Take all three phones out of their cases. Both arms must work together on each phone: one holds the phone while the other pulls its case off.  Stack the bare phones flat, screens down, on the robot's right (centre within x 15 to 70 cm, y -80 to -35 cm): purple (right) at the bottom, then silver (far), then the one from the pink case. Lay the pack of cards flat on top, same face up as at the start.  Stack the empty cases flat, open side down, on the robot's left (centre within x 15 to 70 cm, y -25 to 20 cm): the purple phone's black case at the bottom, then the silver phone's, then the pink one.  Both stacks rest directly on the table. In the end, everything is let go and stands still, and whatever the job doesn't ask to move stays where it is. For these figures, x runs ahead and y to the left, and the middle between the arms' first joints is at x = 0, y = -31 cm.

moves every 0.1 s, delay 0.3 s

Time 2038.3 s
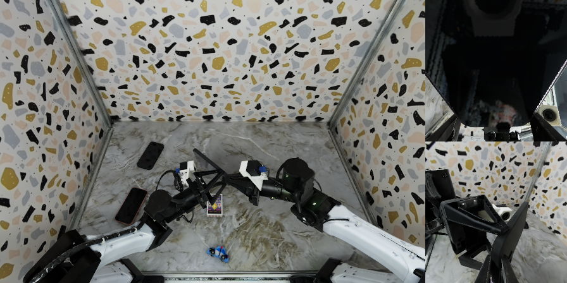C549 R511643340406516531528483595011 L509647344585478548480403489074

R501479496505499493490 L504477499506502494490
R501480497505499493490 L504478499506502494490
R500481497504498493490 L503478500506502494490
R500481498504498493490 L503479500505501495490
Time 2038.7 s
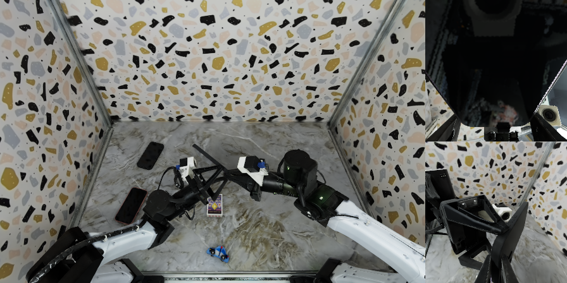C549 R511637339408521532527476593011 L509640344583469547473405484074

R500481498504498494490 L503479500505501495490
R500482497504498494490 L503479500505502495490
R500482497504499493490 L503480500505502495490
R500482497504499493490 L503479500505502495490
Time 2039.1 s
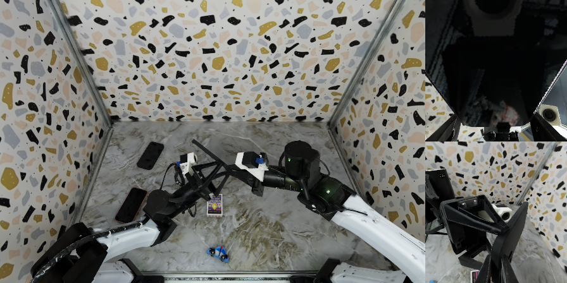C549 R510631339409527533524469592011 L510634344580460545466408479074

R500488497502498495490 L503485500504502497490
R501495498500498497490 L504492500
R501500498 L503497501
R501501498 L503498501
